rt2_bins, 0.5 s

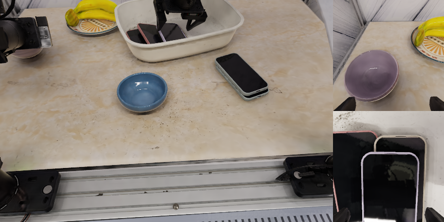R 462 -34 65, 29 24 -93, 23 -96 -18, 86. L 383 352 110, 88 20 -44, 18 -98 -8, 87. Camera -155 14 410, 65 -2 -76, -5 -100 -2

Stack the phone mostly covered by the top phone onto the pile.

0 120 125 118 123 136 128 0 128 128 128 128 128 128 0
